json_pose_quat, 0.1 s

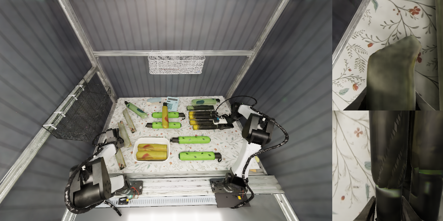R 392 -391 20, -1 32 -95, 100 1 -1, 33. L 263 436 25, 38 41 -83, 51 -84 -18, 43. Camera -53 57 795, 63 -1 -77, -2 -100 -1
{"right": {"position": [0.392, -0.391, 0.020], "rotation": [0.117, -0.695, -0.700, -0.113], "gripper": 0.033}, "left": {"position": [0.263, 0.436, 0.025], "rotation": [0.157, -0.928, -0.232, -0.245], "gripper": 0.043}}

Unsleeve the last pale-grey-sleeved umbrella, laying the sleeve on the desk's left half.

{"right": {"position": [0.387, -0.379, 0.022], "rotation": [0.146, -0.697, -0.689, -0.138], "gripper": 0.044}, "left": {"position": [0.263, 0.435, 0.025], "gripper": 0.056}}
